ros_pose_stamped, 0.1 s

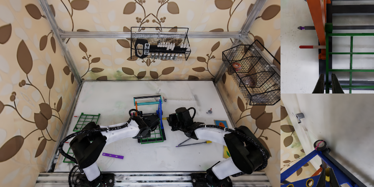R 339 -117 69, 65 36 -67, -70 -6 -71, 6. L 245 65 71, 37 4 -93, 9 -100 -1, 12. Camera -130 63 898, 63 0 -77, 0 -100 0
right_pose: {position: {x: 0.3388, y: -0.1166, z: 0.0688}, orientation: {x: -0.711, y: 0.575, z: -0.152, w: 0.375}}
right_gripper: {position: 0.0056}
left_pose: {position: {x: 0.2453, y: 0.0647, z: 0.0707}, orientation: {x: -0.981, y: -0.042, z: -0.189, w: 0.014}}
left_gripper: {position: 0.0123}

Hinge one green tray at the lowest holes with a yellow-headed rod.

right_pose: {position: {x: 0.3247, y: -0.1433, z: 0.0595}, orientation: {x: -0.747, y: 0.560, z: -0.120, w: 0.338}}
right_gripper: {position: 0.0058}
left_pose: {position: {x: 0.2378, y: 0.0694, z: 0.0965}, orientation: {x: -0.984, y: -0.029, z: -0.176, w: 0.014}}
left_gripper: {position: 0.0119}
